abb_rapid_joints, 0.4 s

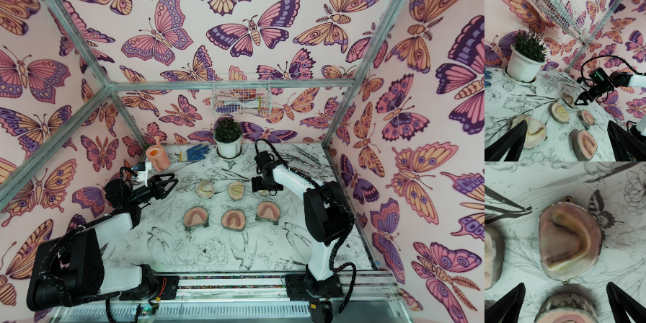R joints 23 110 81 -46 6 20, 386 -159 63, 25 1 -97, 4 -100 0, 95. L joints 15 83 30 48 70 -30, 347 235 217, 58 -81 -1, -66 -48 57, 95. Camera -49 -48 798, 64 0 -77, -1 -100 -1
T_ROB_R: MoveAbsJ [23.1,110.5,81.0,-46.4,5.7,19.7], vmax, fine, tool0;
T_ROB_R: g_MoveTo 95.0;
T_ROB_L: MoveAbsJ [15.4,82.6,30.5,47.7,69.7,-30.2], vmax, fine, tool0;
T_ROB_L: g_MoveTo 95.0;

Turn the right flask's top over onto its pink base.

T_ROB_R: MoveAbsJ [22.5,112.2,81.1,-45.1,5.9,20.2], vmax, fine, tool0;
T_ROB_R: g_MoveTo 95.4;
T_ROB_L: g_MoveTo 95.4;
